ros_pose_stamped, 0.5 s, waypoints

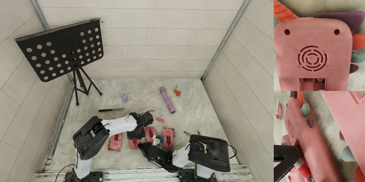R 171 0 32, 59 61 -53, -37 -38 -85, 0. L 221 27 42, 7 0 -100, 10 -100 1, 9. Camera -106 53 902, 63 -4 -78, -3 -100 3
right_pose: {position: {x: 0.1707, y: 0.0003, z: 0.0316}, orientation: {x: -0.812, y: 0.327, z: -0.182, w: 0.448}}
right_gripper: {position: 0.0000}
left_pose: {position: {x: 0.2209, y: 0.0274, z: 0.0420}, orientation: {x: 0.998, y: 0.049, z: 0.037, w: 0.002}}
left_gripper: {position: 0.0094}

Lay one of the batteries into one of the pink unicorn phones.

right_pose: {position: {x: 0.1708, y: 0.0004, z: 0.0317}, orientation: {x: -0.813, y: 0.330, z: -0.180, w: 0.444}}
left_pose: {position: {x: 0.2194, y: 0.0302, z: 0.0312}, orientation: {x: 0.998, y: 0.048, z: 0.033, w: -0.003}}
left_gripper: {position: 0.0000}
